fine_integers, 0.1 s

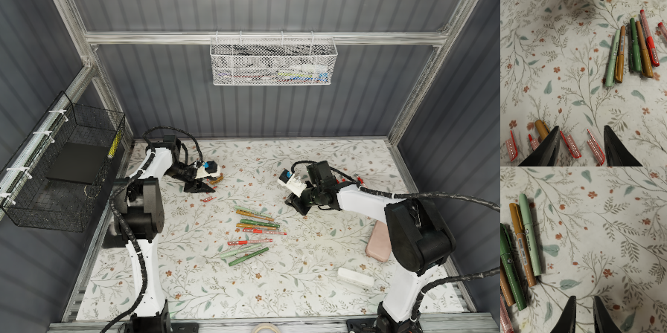R 397 -82 58, 39 52 -76, 81 -59 1, 19. L 447 186 93, 6 -74 -67, -98 8 -17, 46. Camera -134 61 877, 64 -1 -77, -2 -100 -1
39669,-8237,5791,-23999,-12298,-8907,1878,44711,18618,9284,16225,-19085,8979,4578

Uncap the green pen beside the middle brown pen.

38602,-3835,6040,-22653,-13859,-8512,1889,44533,18401,9295,16117,-18940,8934,4616
